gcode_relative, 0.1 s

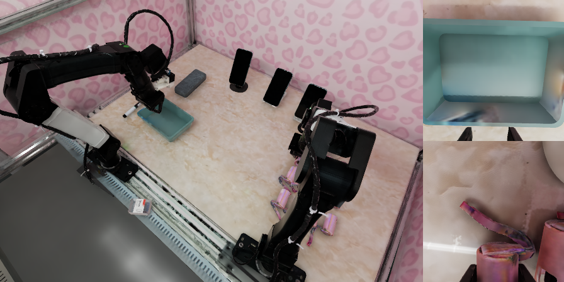R 370 -263 28, 17 -3 -98, 6 -100 4, 30. L 220 262 114, 18 -3 -98, -15 -99 0, 28. Camera -169 -224 733, 49 31 -81, 53 -84 0

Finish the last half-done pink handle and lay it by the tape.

T1 G91 G1 X0.1 Y0.1 Z-2.4 A0.0 B-0.8 C0.0 S0.0
T2 G91 G1 X0.0 Y0.0 Z0.0 A0.0 B0.0 C0.0 S28.7
